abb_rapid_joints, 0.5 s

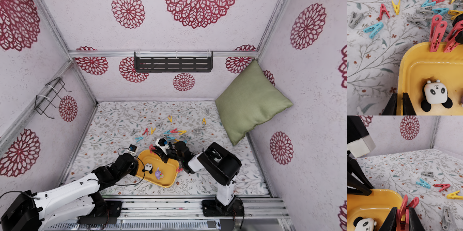R joints 42 106 33 60 -27 -4, 277 46 104, 35 92 -20, 93 -36 -1, 15. L joints -45 57 23 -15 -17 -20, 220 152 70, 65 -23 -72, -34 -94 0, 7. Camera -127 -61 883, 64 0 -77, -1 -100 0
T_ROB_R: MoveAbsJ [41.6,106.0,33.1,60.0,-26.6,-4.2], vmax, fine, tool0;
T_ROB_R: g_MoveTo 15.2;
T_ROB_L: MoveAbsJ [-45.3,57.3,22.6,-15.5,-17.3,-19.8], vmax, fine, tool0;
T_ROB_L: g_MoveTo 6.7;

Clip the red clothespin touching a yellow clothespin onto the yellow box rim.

T_ROB_R: MoveAbsJ [41.5,105.1,33.0,59.2,-26.6,-4.3], vmax, fine, tool0;
T_ROB_R: g_MoveTo 55.4;
T_ROB_L: g_MoveTo 2.1;
